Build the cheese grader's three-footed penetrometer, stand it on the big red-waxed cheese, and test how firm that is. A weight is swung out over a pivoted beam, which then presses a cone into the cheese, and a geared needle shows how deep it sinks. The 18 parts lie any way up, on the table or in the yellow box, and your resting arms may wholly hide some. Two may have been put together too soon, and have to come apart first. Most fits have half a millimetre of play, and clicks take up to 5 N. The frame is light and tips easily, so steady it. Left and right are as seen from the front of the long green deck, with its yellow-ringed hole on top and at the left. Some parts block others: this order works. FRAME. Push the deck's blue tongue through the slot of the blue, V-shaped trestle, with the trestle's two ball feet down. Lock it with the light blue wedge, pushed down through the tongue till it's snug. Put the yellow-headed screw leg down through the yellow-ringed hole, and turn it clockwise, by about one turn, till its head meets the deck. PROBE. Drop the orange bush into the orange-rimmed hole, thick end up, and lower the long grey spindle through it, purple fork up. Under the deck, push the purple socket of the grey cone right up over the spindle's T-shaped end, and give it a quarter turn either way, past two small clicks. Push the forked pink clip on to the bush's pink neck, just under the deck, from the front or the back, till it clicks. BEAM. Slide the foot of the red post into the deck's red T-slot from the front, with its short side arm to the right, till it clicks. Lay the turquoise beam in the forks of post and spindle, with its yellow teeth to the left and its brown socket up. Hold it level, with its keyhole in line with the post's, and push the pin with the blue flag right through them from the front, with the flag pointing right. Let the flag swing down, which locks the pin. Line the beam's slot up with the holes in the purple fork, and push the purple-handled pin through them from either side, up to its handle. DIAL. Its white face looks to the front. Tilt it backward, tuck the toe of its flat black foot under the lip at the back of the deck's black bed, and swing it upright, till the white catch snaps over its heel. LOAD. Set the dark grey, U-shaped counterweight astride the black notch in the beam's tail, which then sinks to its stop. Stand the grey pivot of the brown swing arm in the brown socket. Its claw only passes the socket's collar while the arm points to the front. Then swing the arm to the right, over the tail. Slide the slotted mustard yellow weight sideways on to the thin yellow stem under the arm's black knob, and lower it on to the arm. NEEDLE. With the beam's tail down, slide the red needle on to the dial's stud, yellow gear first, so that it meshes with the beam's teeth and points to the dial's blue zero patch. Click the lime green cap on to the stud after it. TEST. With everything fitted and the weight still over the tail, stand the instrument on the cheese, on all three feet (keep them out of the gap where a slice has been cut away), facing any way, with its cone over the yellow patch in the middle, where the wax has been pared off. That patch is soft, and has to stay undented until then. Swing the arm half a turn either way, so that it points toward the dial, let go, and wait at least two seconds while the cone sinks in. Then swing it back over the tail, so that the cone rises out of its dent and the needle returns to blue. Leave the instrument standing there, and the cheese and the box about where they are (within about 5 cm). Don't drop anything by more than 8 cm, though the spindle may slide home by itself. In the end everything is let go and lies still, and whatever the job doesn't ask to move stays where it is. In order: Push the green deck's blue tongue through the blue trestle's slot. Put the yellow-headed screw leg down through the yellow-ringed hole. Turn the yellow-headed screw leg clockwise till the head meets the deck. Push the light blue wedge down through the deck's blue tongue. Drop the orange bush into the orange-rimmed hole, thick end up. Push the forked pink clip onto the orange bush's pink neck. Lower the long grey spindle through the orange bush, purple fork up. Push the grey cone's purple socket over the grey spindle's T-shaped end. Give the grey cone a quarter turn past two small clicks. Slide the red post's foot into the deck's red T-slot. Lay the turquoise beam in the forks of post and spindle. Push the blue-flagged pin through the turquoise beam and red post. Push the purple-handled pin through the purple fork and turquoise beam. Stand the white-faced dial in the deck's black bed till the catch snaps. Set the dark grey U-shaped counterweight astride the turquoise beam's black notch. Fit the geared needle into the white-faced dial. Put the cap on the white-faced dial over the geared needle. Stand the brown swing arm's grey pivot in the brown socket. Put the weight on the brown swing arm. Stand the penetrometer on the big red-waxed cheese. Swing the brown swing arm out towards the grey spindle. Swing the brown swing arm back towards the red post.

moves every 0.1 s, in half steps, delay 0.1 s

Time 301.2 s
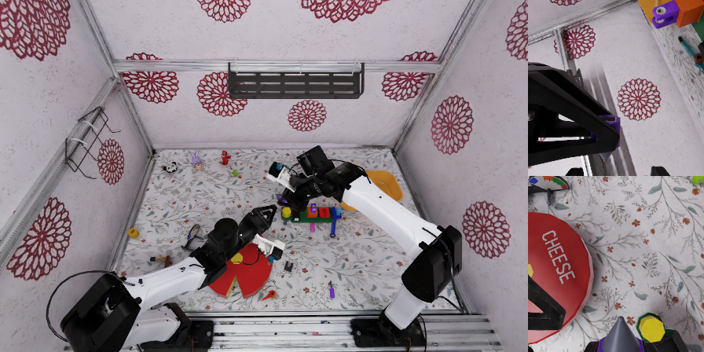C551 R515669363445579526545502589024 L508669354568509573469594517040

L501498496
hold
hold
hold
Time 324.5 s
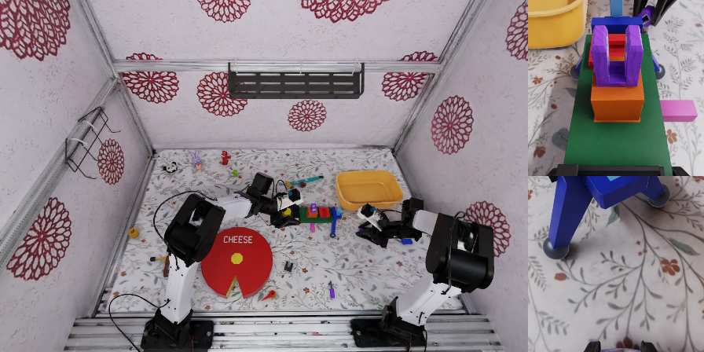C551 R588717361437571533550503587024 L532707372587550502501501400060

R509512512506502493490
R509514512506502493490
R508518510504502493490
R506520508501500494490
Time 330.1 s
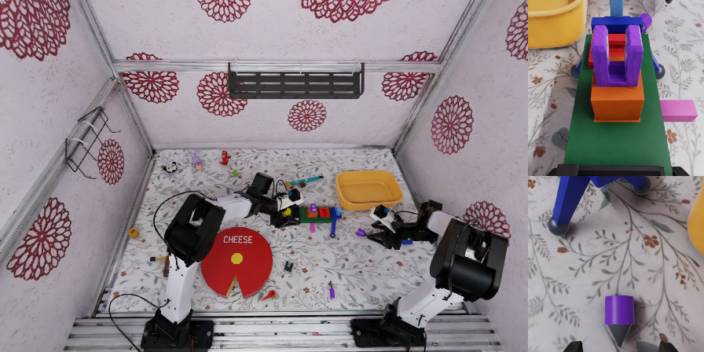C551 R596711358439570537551499586046 L532707372587550502501501400060

R505510497
R502506499
hold
hold
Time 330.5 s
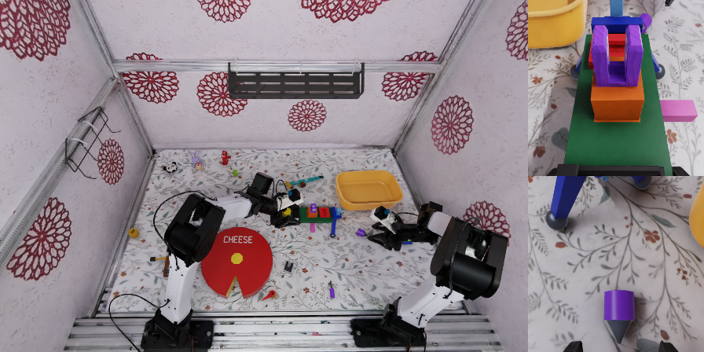C551 R597713358439570537551499586046 L532707372587550502501501400060

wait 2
R490510506
R481520512500498500500
R481520510
R478520513
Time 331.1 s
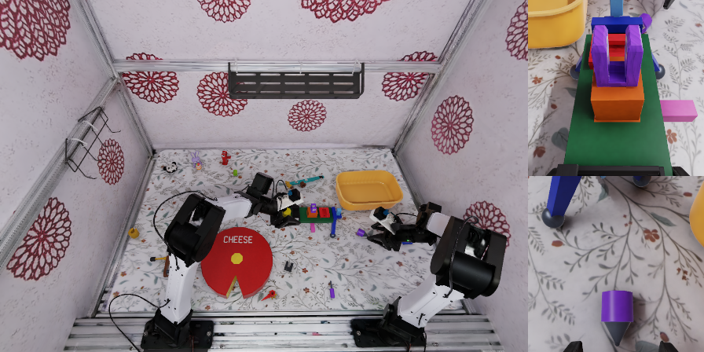C551 R596715358439570537551499586046 L532707372587550502501501400060

R480518514
R482516514
R483516512
R485512513
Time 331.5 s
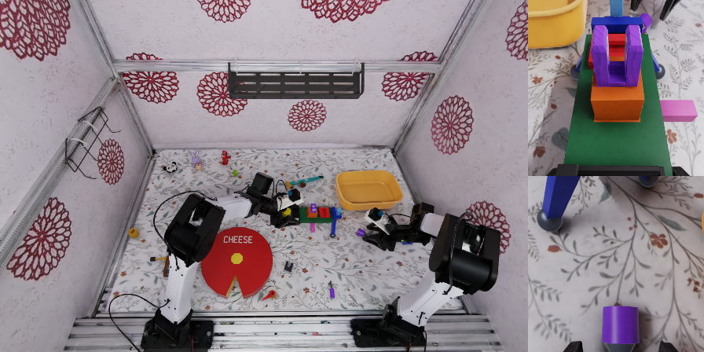C551 R594718360439570536550499587046 L532707372587550502501501400060

R485512511
R486510509
R486512509
R486514509
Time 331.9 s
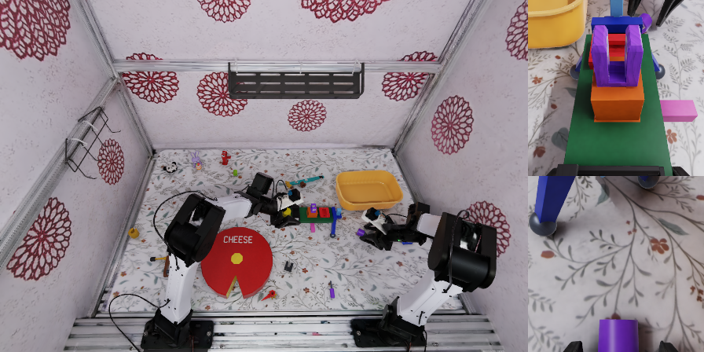C551 R592719361439570537550498587046 L532707372587550502501501400060

R488512507
R490508506
R495502505
R495502503
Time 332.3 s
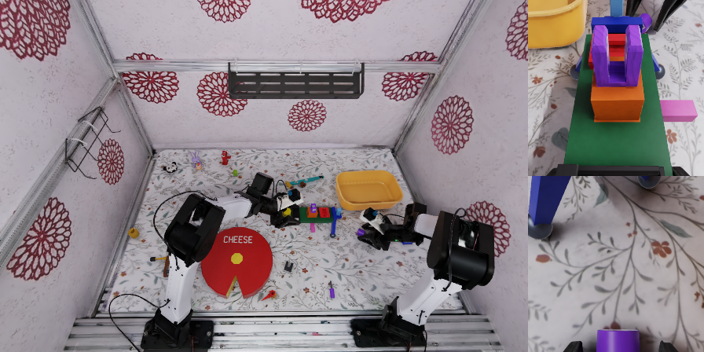C551 R591721362439570537550498586046 L532707372587550502501501400060

R494502501
R494502501
R496502501
hold
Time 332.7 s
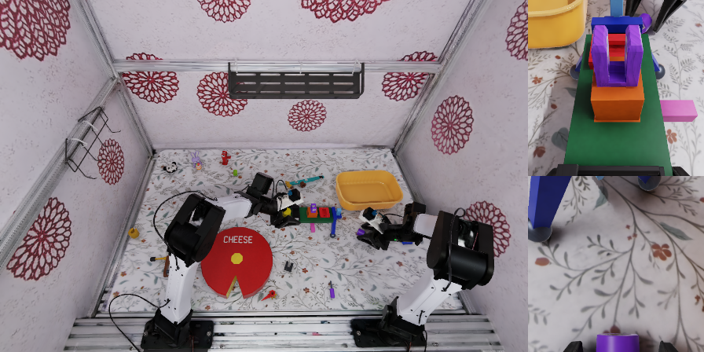C551 R591721362438570537550499586046 L532707372587550502501501400060

hold
hold
R502502500500500498466
R502502500500500498466
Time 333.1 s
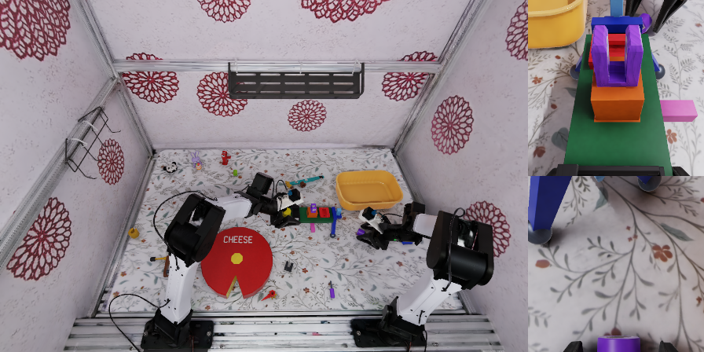C551 R590721362438570537551499586038 L532707372587550502501501400060

R502502500500500498482
R500502498500500500490
R500500498500500500490
R500500498500500500489
R500476498 L487470495494486499490
R500452498 L476440490490472500490
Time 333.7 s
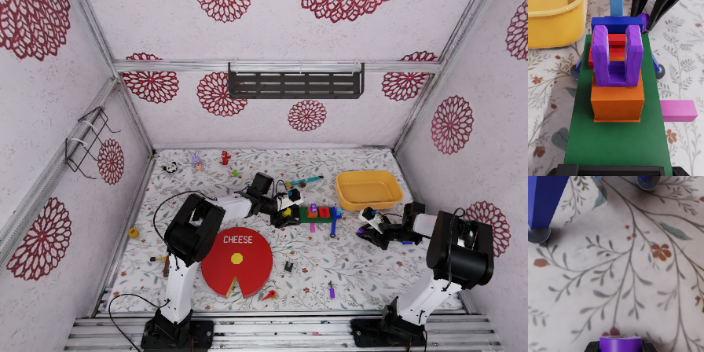C551 R591721362439570537551499586023 L532707372587550502502501400060

R500454498 L460392487484454498490
R501458504 L455352490484442496490
R503472507 L456320494486436489490
R501480504 L458310496485432486490
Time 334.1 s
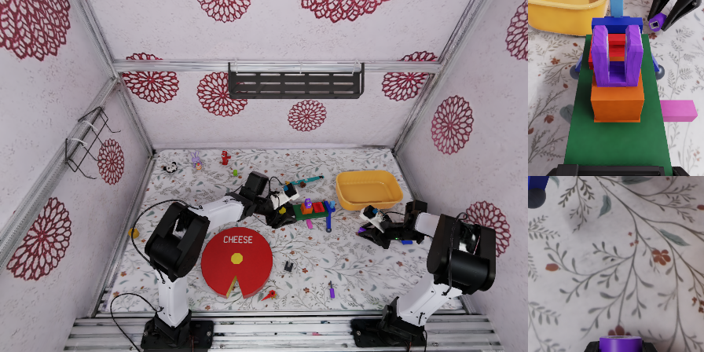C551 R590717361439570536551500586023 L526695368582555516524493403060

R503480507 L452322495481428483490
R504480509 L448338494476424486490
R481458512511498490490 L447338500477420484490
R456442514519496482490 L446326504482418481490
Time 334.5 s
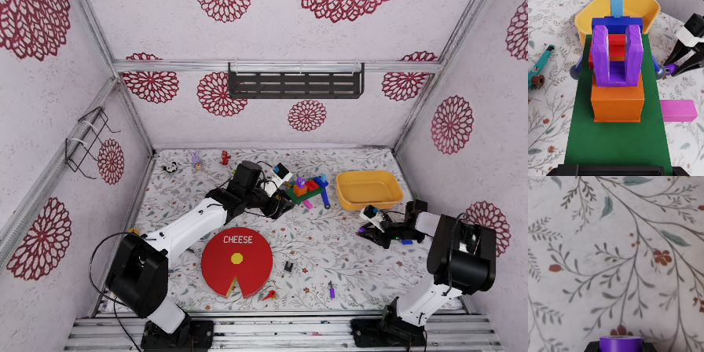C551 R590716361439571536551500586023 L519670365575555537554483417060

R422416517531498474490 L439314504487416476490
R404408515537504472490 L436312504489414475490
R399404520544512477490 L434324503491416475490
R403398531551520485490 L434338503493420476490
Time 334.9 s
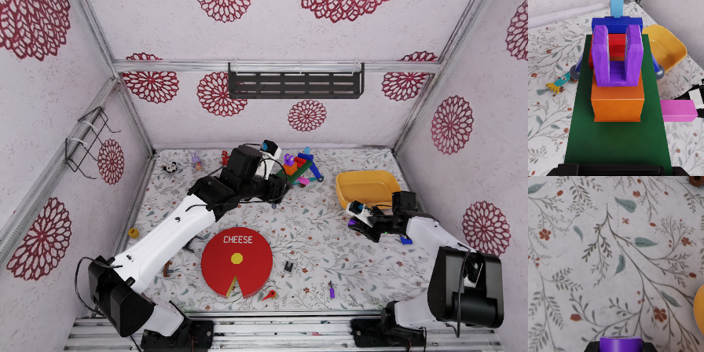C551 R575701362445571544543479588023 L512644363560556557578473444060

R407396540556526499490 L437370504495430478490
R409392547561528510490 L446400510496438483490
R408382551566528526490 L464450521496454491490
R407370554569528539490 L480484524499470496490
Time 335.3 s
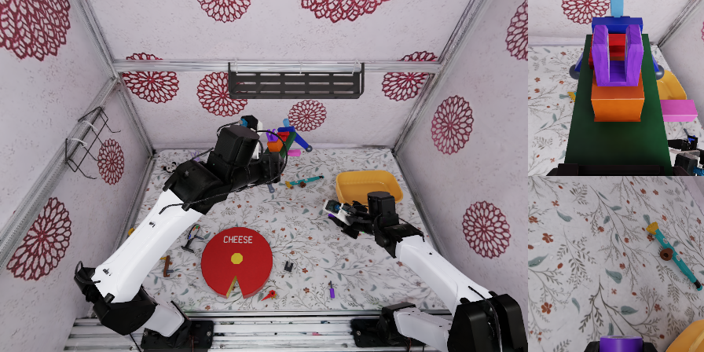C551 R555686362447558562543456579023 L505622360547552571588463470060

R403356556571524556490 L488498524500480498490
R399340555572520568490 L495490523507486497490
R398334552569514584490 L500480525512490494490
R397328544566508595490 L502472525514492493490
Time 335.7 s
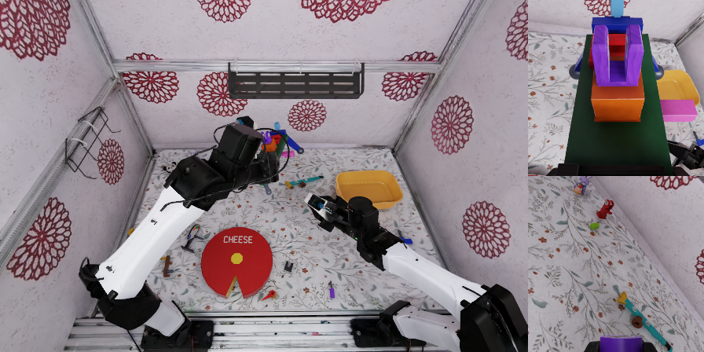C551 R536671366441528576556447563023 L502625360540558571591464479060

R410328535559502602490 L505472524514494491490
R420320525554496605490 L508472520512496491490
R445318516549496598490 L508476518510496492490
R462330506543494590490 L506482512508498494490
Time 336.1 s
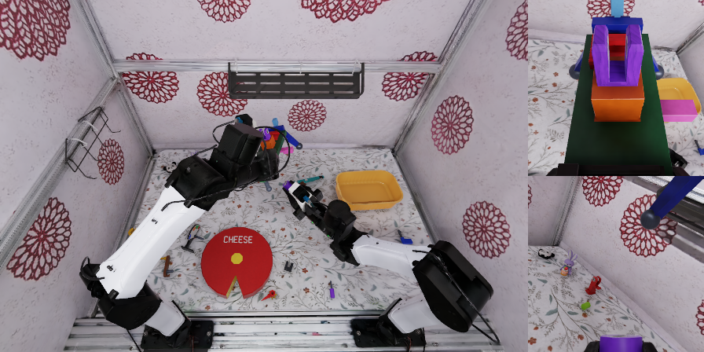C551 R518659372436491576572460557023 L502623362539555574591463480060

R486360499532496565490 L504488507
R498390500523500544490 L502490500
R509422498516502528490 L500494500
R511450498510504521490 L499498498
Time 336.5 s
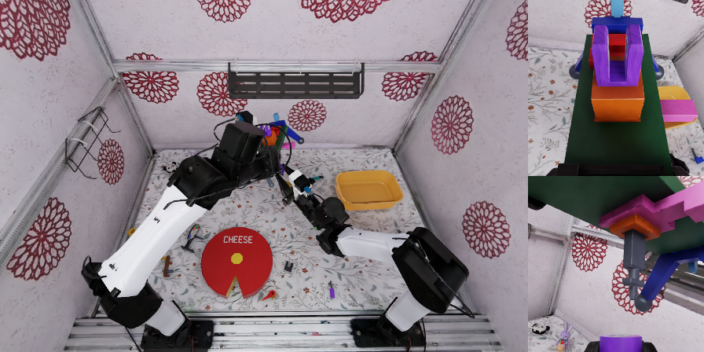C551 R512642373439466571579474555023 L503622363539552576590462480060

R511470498507504514490 L497500497
R511474498507504512490 L499500496
R511474498507504512490 L499500496
R511474498507504512490 L499500496
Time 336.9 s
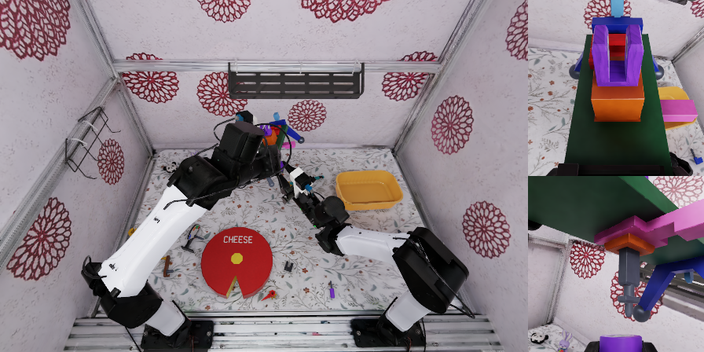C551 R512640374440464571580475555023 L503621363539552576590462480060

R509476498507504512490 L497500497
R507480497506502508490 L497500497
R502490499505500505490 L499500496
L499500496
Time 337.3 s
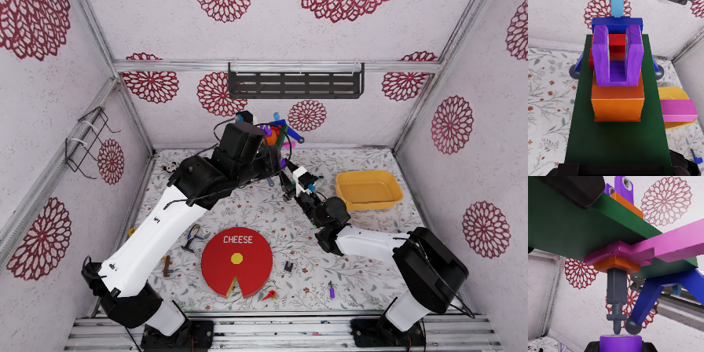C551 R513637373443458571582478553023 L503621363539552576590462480060

R500506502 L499500496
R500504502
hold
hold
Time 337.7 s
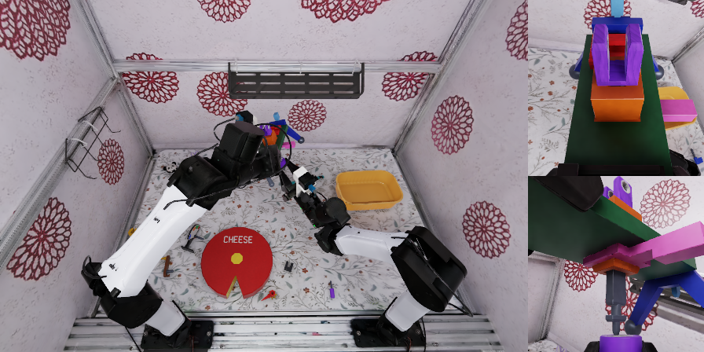C551 R513637373443457570582478553023 L503621363539551576590462479060

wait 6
R498504501503498503490
R496508501506496508490
R496506501506496508490
R499500498505496505490
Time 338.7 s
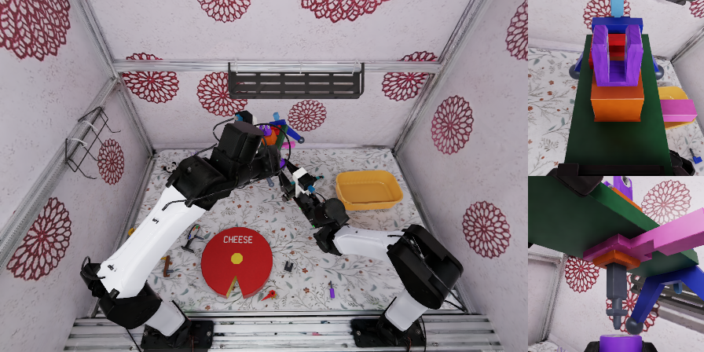C551 R513638374443457570582478553023 L503621363539551576590462479060

R501488494505498505490
R503484495505498505490
R503488497
R503490497
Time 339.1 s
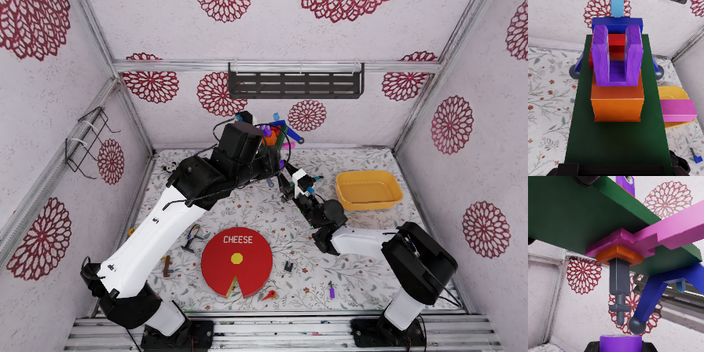C551 R512639373443455569581479554023 L503621363539552576590462479060

R502494499
R502496499
hold
hold
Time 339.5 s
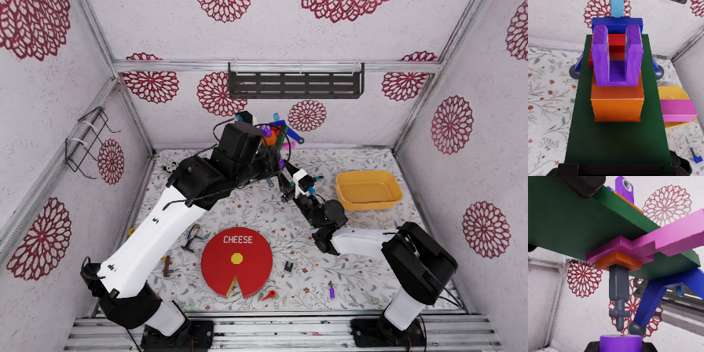C551 R512638373443454568581479554023 L503621363539552576590462479060

hold
R500496500
R498496500
R498492500
R498490501
R496490501
R494492501
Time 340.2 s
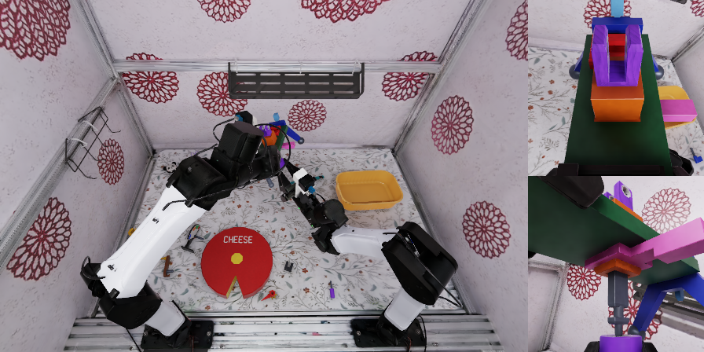C551 R512636373443453567581480554023 L503621363539552576590462479060

R496496501
R496498501
hold
hold
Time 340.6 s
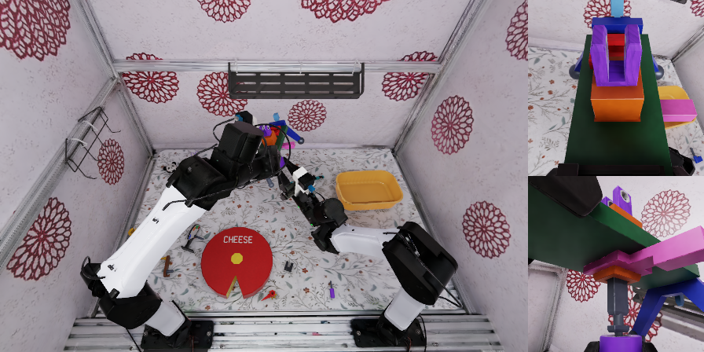C551 R512636373443452567582480554024 L503621363539552576590462479060

hold
hold
hold
R499498498
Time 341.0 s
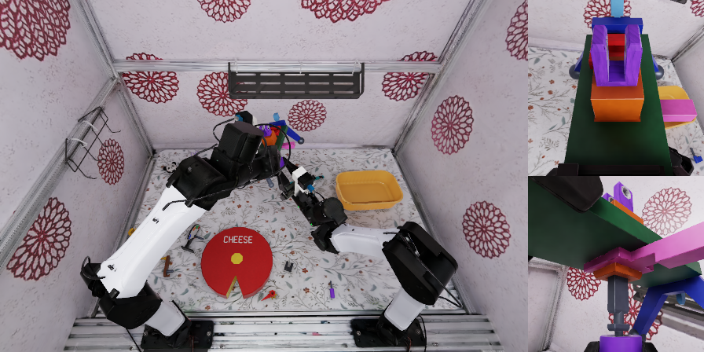C551 R512636374443453568581479554024 L503621363539552576590462479060

R501494496
R503494497
R502496499
hold
